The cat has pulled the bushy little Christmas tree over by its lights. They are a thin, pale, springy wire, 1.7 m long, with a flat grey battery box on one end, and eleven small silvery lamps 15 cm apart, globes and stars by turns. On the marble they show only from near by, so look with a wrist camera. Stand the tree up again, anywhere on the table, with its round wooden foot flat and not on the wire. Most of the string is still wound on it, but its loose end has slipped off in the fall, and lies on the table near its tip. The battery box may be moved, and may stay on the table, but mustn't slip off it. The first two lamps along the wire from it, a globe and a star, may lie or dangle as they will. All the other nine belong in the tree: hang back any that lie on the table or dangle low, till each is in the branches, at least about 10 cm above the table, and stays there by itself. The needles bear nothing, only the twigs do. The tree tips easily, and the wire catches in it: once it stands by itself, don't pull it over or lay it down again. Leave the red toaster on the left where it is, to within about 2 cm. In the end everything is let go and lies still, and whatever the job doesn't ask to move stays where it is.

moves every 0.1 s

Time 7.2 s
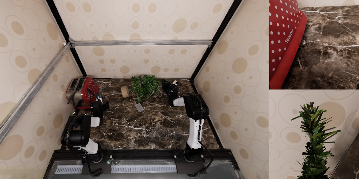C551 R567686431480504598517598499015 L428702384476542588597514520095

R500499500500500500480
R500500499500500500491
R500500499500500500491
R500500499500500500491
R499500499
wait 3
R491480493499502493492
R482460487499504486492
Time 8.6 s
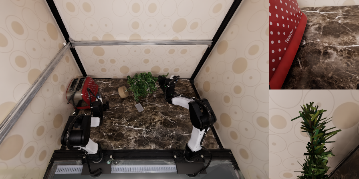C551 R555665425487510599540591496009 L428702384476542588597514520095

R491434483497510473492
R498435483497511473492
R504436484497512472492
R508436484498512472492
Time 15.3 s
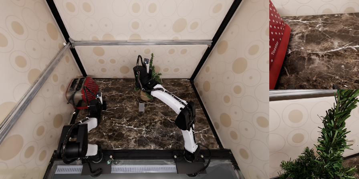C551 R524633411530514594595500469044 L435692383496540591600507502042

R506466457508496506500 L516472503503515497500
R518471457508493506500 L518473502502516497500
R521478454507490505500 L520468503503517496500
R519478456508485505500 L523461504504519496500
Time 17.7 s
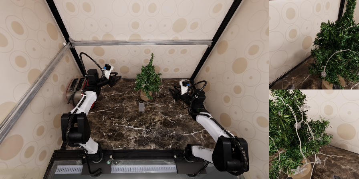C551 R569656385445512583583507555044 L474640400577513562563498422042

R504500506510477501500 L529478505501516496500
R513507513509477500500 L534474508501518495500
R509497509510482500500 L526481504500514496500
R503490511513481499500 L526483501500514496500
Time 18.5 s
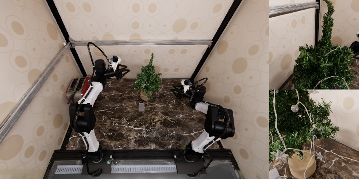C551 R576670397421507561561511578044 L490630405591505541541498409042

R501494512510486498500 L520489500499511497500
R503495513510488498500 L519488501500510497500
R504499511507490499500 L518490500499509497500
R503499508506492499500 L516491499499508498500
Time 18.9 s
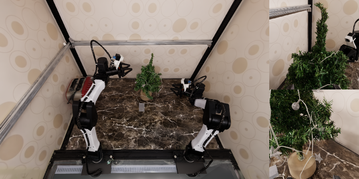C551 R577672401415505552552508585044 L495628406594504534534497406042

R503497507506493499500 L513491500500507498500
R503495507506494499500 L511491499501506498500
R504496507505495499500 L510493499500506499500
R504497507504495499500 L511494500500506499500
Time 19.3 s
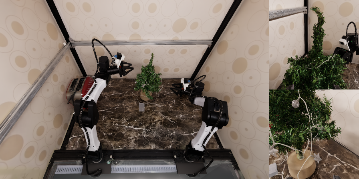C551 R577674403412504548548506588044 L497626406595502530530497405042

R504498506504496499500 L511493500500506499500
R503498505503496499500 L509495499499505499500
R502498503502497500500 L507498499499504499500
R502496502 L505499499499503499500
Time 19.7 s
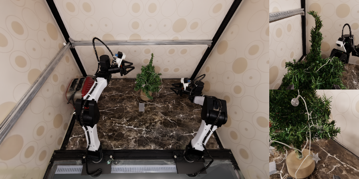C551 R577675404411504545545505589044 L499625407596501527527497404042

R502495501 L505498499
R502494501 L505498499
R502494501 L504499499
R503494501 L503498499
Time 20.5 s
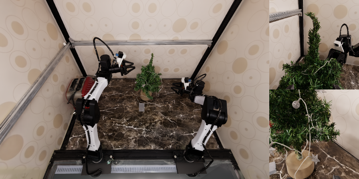C551 R578673405410503544544503590044 L500624406597501525525497403042

hold
hold
R499512500496507497495 L508500503
R497523500492513494495 L517500505
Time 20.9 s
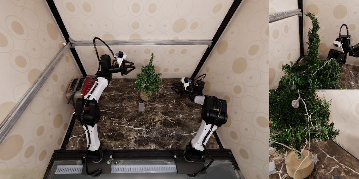C551 R579675405411504546546504588041 L501624406597500524524497403042

R497533499489518492500 L525500508
R496536498487520490500 L527501509
R494533499488521488500 L526503512498497501500
R495533500489522487500 L524504513497496501500
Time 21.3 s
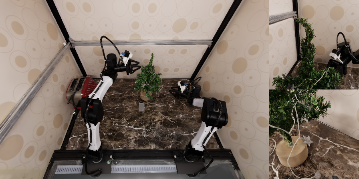C551 R577686405422518560562511578040 L511623407598500521521499402042

R496534500488523487500 L523504514497496501500
R497535500488523488500 L523505514497496501500
R495534502488524489500 L524505514497496501500
R492532503487524490500 L524505514497496501500
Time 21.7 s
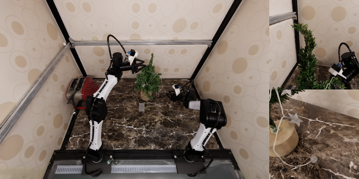C551 R574699404437535569577514563040 L520622409598500521521499402042

R490527505488523491500 L523505513497496501500
R491521506490522493500 L519506513497496501500
R494520504491520494500 L515507512497496501500
R500516501493515496500 L508507510497496502500
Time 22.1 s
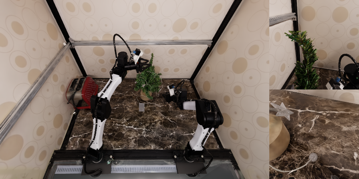C551 R569704407452545575587513548040 L527622411598500522522499402042

R501517500493513496500 L506506509497497502500
R500518498493512497500 L505506508498497501500
R496519497493510497500 L506505508498497501500
R495518497493508498500 L507507507498497501500
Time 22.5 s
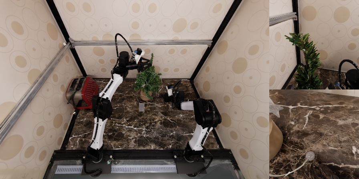C551 R568708407460550577591513539040 L529622412597500522522498403042

R496515498494508498500 L507506507498497501500
R497514498495508498500 L506506507498498501500
R495511500496507498500 L505506507498498501500
R496508500496506498500 L504506507498497501500
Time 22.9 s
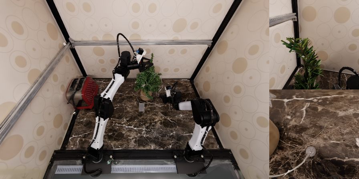C551 R567712407465554577593514533040 L532622413597500522522499403042

R498505500497505498500 L502507506497497502500
R500501501499503498500 L501506505498497502500
L500506505498498501500
L499506505498498501500
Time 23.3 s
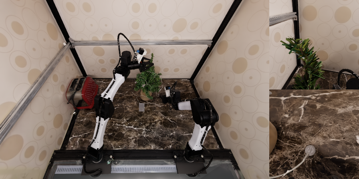C551 R567712407467555577594513531040 L532622413597500523523498403042

L499506505
L499506504
R498500499 L499505503
L499502502
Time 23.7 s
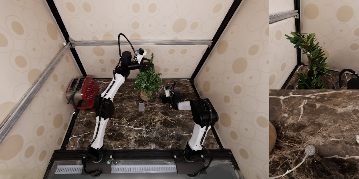C551 R566713407468556577594512530040 L532624414597501524524496403042

hold
hold
hold
R494505510499499498500
R489510517498498497500
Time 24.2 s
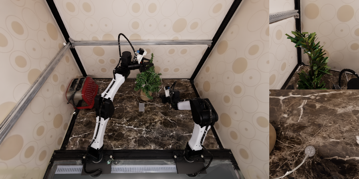C551 R566713409468556577594512531040 L532624414597501524524496403042

R487513522498497495500
R491513514498498495500
R495514509498498495500
R496513508498498496500
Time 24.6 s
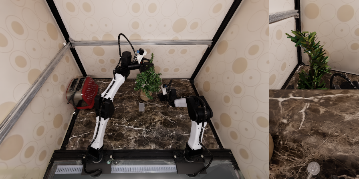C551 R562716414468558575594510532040 L532624414597502524524496403042

R496512510499498496500
R497510507499498497500
R497509505499499497500
R497508505499499497500
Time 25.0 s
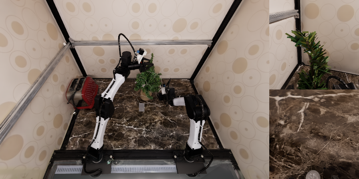C551 R561718417469559575594509532040 L532624414597502524524496403042

R497509506499498497500
R497510506499498497500
R498510505499498497500
R499508502
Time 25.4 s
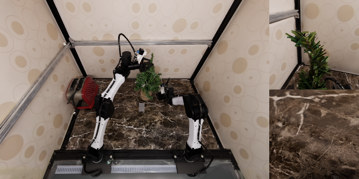C551 R560719419469560574594508532040 L532624414597502524524496403042

R499506500
R500504499
R500504500
R500504500
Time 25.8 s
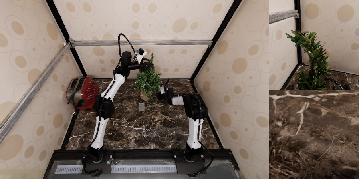C551 R560720419469560574594508533040 L532624414597502524524496403042

R500504500
R500504500
R500503499
hold
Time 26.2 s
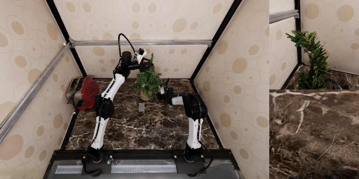C551 R560721419469561573594507534040 L532624414597502524524496403042

hold
R500500500500500500495 L500500500500500500495
R500500500500500501495 L500500500500500500495
R500500500500500501492 L500500500500500500492
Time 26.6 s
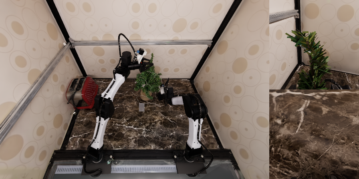C551 R560721419469561573594507534034 L532624414597502524524496403037

R500500500500501501492 L500500500500500500492
R500500500500501500492 L500500500500500500492
R500500500500501500492 L500500500500500500492
R500500500500500501492 L500500500500500500492
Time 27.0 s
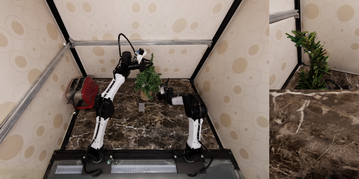C551 R560721419469561573594506534023 L532624414597502525525496403025

R500500500500500501492 L500500500500500500492
R500500500500500501492 L500500499500500500492
R501500500500501500492 L500500499500500500492
R501500500500501500493 L500500499500500500492
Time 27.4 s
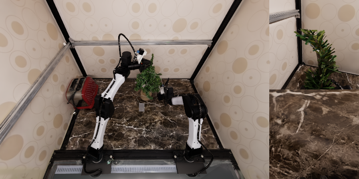C551 R560721419469561573594506534016 L532624415597502525525496403013

R501500500500501500495 L500499499500500500494
R500500500500500501495 L500499499500500500495
R500500500500500500506 L500499499500500500495
L500499499500500500495
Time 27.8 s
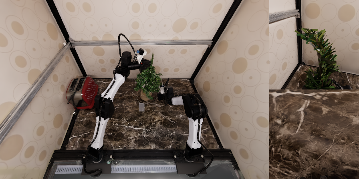C551 R560721419469561573594507534016 L532624415597502525525496403011

L500499499500500500506
hold
hold
hold
R513493501504498501500
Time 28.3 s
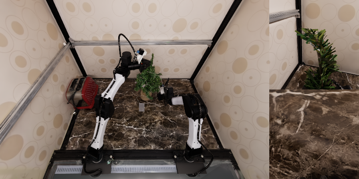C551 R560720419469560574594507534016 L532624415597501525525496403011

R526486501507496503500
R537480501510495504500
R533479502509495502500
R534462504513493503500
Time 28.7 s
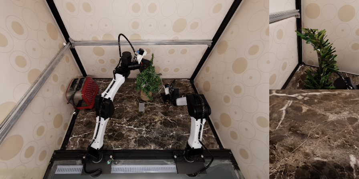C551 R571720420467556576594509534016 L532624415597501525525496403011

R532445505517488504500
R528428506520485505500
R526416509522484505500
R515409509522483505500
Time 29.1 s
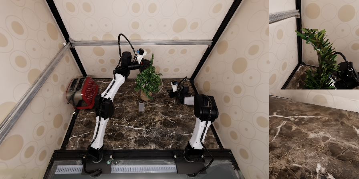C551 R583705422458543580590509542016 L532624415597501525525496403011

R502427507517485503500
R500428504515485503500
R498429499513486503500
R499420499512486504500
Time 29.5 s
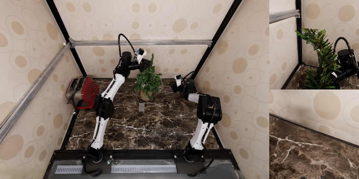C551 R583687426447529580584506554016 L532624415597501525525496403011

R500409497513488505500
R498428495510491504500
R494431492508491504500
R493433491505491505500
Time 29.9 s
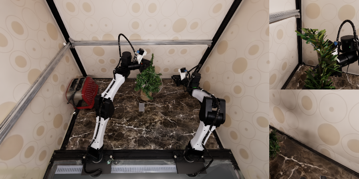C551 R583666427440519578579502561016 L532624415597501525525496403011

R494423493505491506500
R494411491507492507500
R494408488507492507500
R490411484506492507500
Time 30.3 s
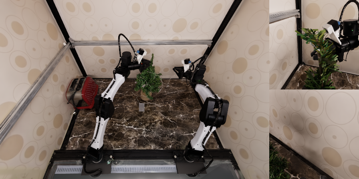C551 R580644429434509575575501566016 L532624415597502525525496403011

R487415482505493507500
R480419477504494507500
R476421474503494507500
R467422470503494506500
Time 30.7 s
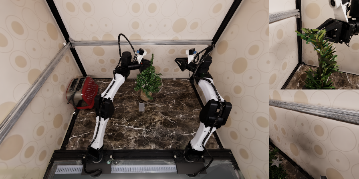C551 R576622426431501572572501569016 L532624415597502525525496403011

R462422468503495506500
R459429464502497505500
R457434463502499505500
R456440462501501504500
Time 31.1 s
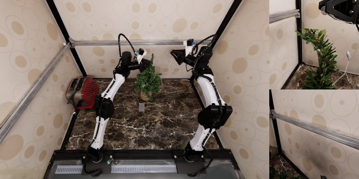C551 R561602419426495567567501574016 L532624415597502525525496403011

R455444463501502504500
R473460472500503503500
R491476482499504502500
R505488491498505501500
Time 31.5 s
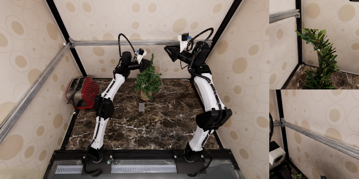C551 R549592412425492566566501575016 L532624415597502525525496403011

R509492494498504501500
R507490492500503501500
R506488491
R506487491
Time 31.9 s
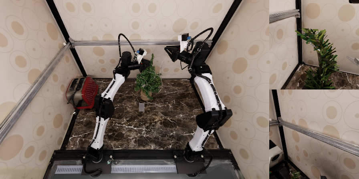C551 R550592412427493568568503573016 L532624415597502525525496403011

R505488492
R503492495
R501497499
hold
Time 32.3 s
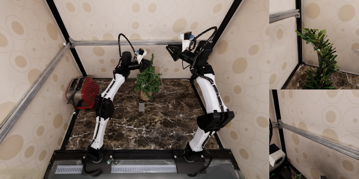C551 R551589410428492569569502573016 L532624415597502525525496403011

R500502501
R500502501
hold
hold
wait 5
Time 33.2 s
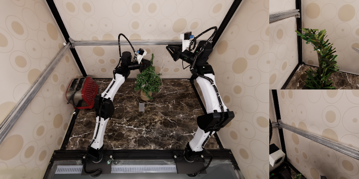C551 R551589410428492569569502573016 L532624415597502525525496403011

R485502495500501500500 L500499500501500500535
R472502490500503500500 L500500500501500500535
R470501488501503500500 L500499500500500500520
R466497486502504500500 L485498496
